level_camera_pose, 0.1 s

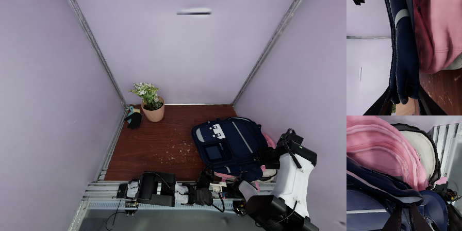R 490 615 184, 18 97 16, -3 17 -98, 10. L 212 670 162, 52 7 85, -4 100 -6, 37. Camera 790, -1 77 64, 100 1 0
R622654296518597516497517402010 L553667291552507585496600494037

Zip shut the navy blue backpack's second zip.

R622652296545588514499516401003 L553668291552509585492600494000
